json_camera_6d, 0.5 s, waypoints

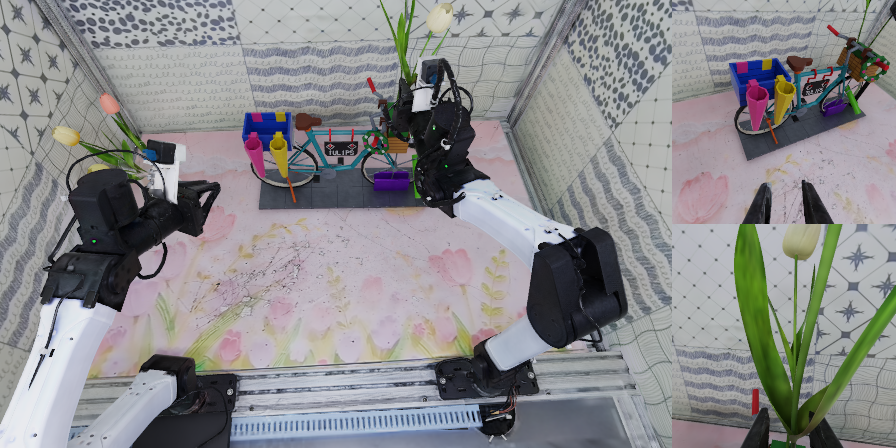R 143 -271 739, -18 -89 42, 98 -15 8, 22. L -222 -61 666, 43 -50 75, 90 26 -35, 18. Camera 858, -1 -51 -86
{"right": {"position": [0.143, -0.271, 0.739], "rotation": [0.011, -0.429, -0.903, 0.984, -0.154, 0.085], "gripper": 0.022}, "left": {"position": [-0.222, -0.061, 0.666], "rotation": [0.018, -0.825, -0.565, 0.901, 0.259, -0.349], "gripper": 0.018}}

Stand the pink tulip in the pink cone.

{"right": {"position": [0.148, -0.252, 0.717], "rotation": [0.018, -0.392, -0.920, 0.984, -0.157, 0.086], "gripper": 0.022}, "left": {"position": [-0.221, -0.061, 0.666], "rotation": [0.012, -0.825, -0.565, 0.901, 0.254, -0.352], "gripper": 0.019}}
